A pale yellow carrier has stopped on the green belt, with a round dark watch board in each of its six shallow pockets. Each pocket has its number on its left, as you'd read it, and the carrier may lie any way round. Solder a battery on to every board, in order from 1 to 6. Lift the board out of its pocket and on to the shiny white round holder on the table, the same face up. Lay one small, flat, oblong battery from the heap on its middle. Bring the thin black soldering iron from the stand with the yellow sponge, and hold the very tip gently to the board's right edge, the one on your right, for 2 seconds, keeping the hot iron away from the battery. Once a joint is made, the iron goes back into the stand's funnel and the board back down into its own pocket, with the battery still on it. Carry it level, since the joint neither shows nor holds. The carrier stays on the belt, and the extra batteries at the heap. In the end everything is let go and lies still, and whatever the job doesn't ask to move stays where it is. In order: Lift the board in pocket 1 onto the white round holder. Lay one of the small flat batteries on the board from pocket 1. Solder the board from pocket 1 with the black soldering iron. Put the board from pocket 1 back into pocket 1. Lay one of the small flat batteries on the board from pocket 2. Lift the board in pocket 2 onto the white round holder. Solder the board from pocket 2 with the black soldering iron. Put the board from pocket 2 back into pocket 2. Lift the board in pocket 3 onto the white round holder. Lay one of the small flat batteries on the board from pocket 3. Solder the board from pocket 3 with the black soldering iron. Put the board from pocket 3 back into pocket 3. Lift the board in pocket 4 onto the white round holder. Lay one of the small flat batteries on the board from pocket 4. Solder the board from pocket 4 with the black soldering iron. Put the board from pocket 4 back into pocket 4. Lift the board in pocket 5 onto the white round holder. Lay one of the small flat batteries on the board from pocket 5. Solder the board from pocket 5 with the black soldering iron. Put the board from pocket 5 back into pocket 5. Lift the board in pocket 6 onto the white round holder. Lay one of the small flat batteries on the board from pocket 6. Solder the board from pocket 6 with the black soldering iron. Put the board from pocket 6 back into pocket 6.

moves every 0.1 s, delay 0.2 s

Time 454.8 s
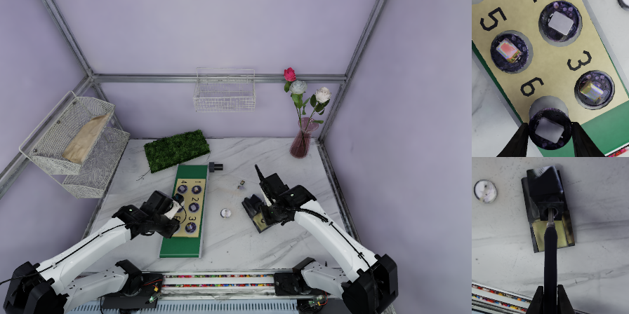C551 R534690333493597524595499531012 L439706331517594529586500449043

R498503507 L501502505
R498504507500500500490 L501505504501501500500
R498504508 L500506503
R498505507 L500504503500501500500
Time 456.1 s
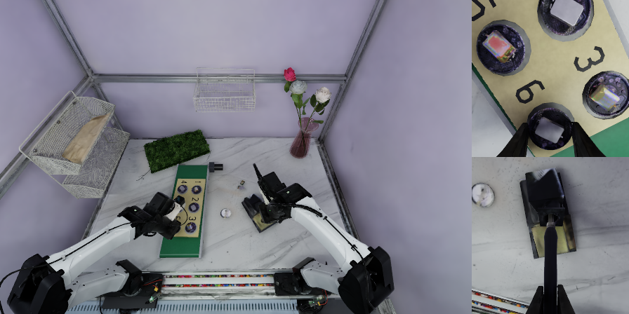C551 R533692336493597523595499531012 L439711332517595527586500449043

L500498501
hold
hold
hold
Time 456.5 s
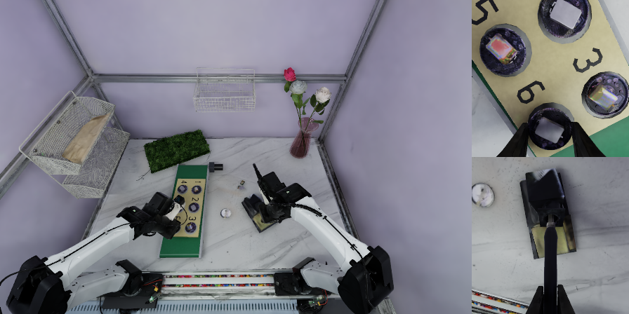C551 R533693336493597523595499531012 L439710332517594528585500448043

R499501503
R499503504
R498504506
R498505506
R498505507
R498506507
R498505506
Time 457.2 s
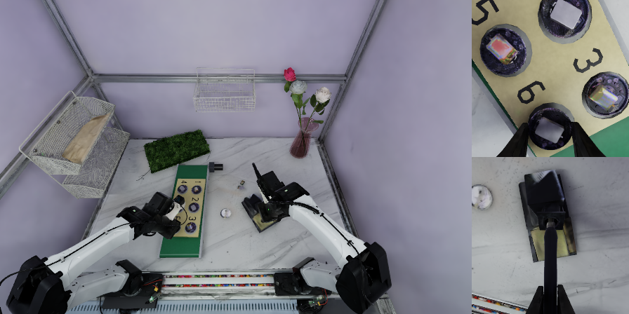C551 R532694338493597523595499531012 L439710332517594529585500448043

R498505505
R499503503
R499501502
hold
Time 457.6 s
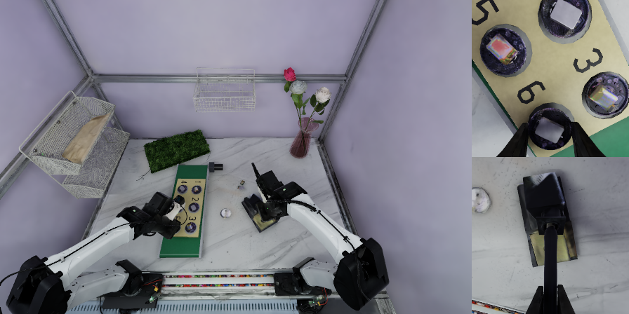C551 R532696339493597523595499531012 L439710332517594529585500448043

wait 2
R498500500500502501490
R497500499500504500490
R495500498500506500490
R494500497500508500490
R494499496500509500490
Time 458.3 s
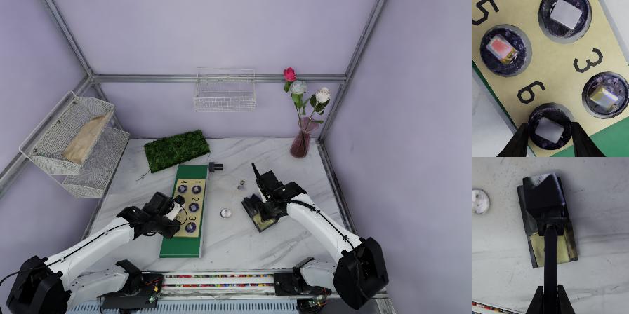C551 R532696339493597523595499530012 L439710332517594529585500448043

R493498495500510500490
R492498495500510501490
R492498495499510500490
R493498495499510501490
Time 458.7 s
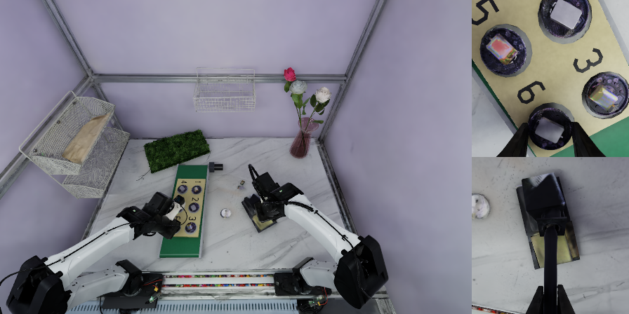C551 R530696339495597524597499524012 L439710332517594529585500448043

R494498496499509500490
R496498496499507500490
R497498497499504500490
R498498497499503500490
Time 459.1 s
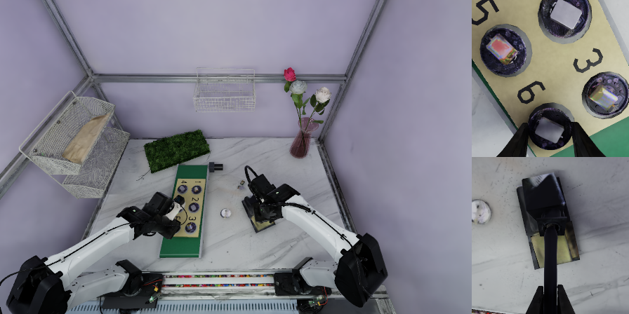C551 R528697338497597525599499516012 L439710332517594529585500448043

R498498497
R499498497
R499498498
R500498498
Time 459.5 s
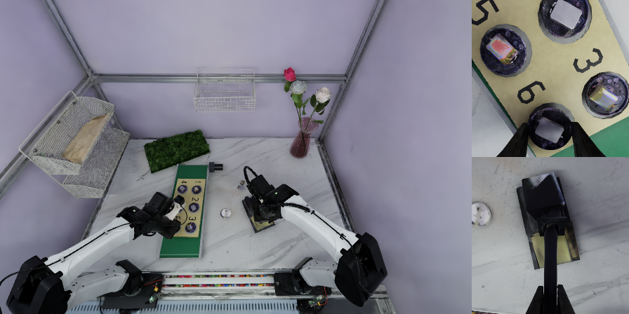C551 R528697338497597525599499514012 L439710332517594529585500448043

R500498498
R500498498
R500498498
R500499499
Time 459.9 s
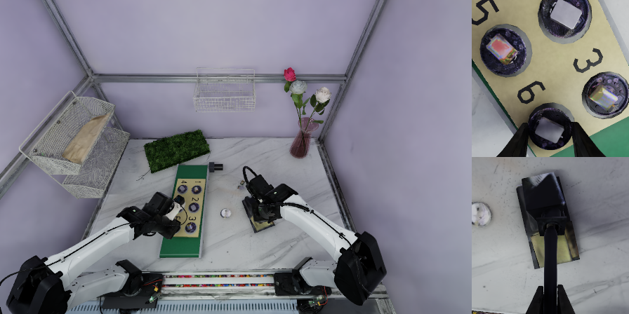C551 R528696338498597525599499513012 L439710332517594529585500448043

hold
hold
R500499500500500500529 L500501499499500501500
R500499500500499500529 L500502499
R500499500500500500523 L500503499498500502500
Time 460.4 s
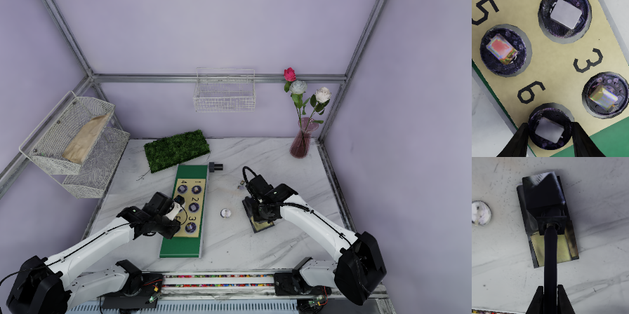C551 R528696337498597524599499513015 L439710332517594529585500448043

L500503499
L500502499
hold
R500494501 L501499500500500500515
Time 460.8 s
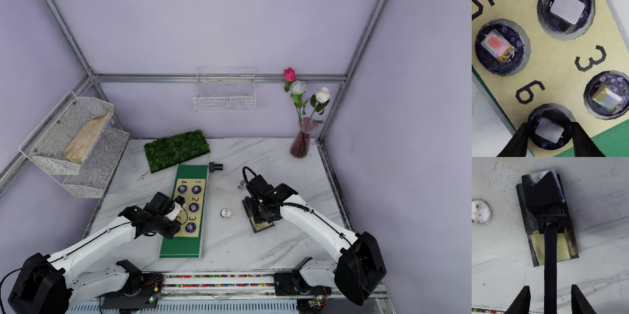C551 R528696337498597524599499513040 L439711332516595527585500448043

R500488501 L501500500500500500515
R500475501 L501499500500500500510
R501464500
R502471498
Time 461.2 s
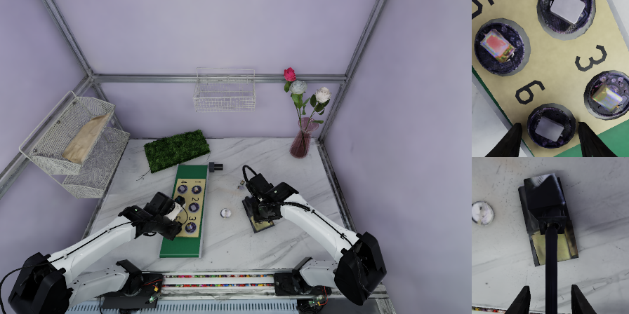C551 R527694338498597525599499513040 L439711332516595527585500448057

R504475495
R506479492496500497500
R506481493496500497500 L500494500
R504485495497500498500 L500489500
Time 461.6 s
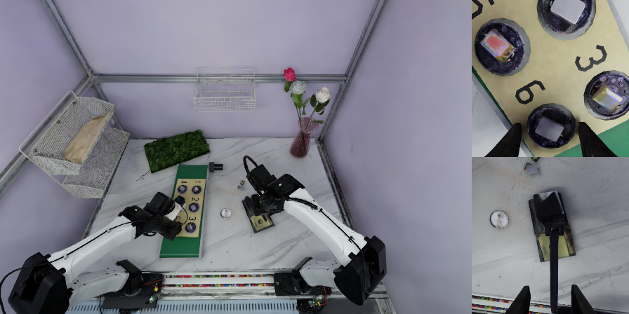C551 R526682339496596527599501513040 L439711332516595527586500448057

R505496495496500497500 L500474499
R504503495496500497500 L498463497
R503505497497500498500 L497468496
R502504498 L492473486
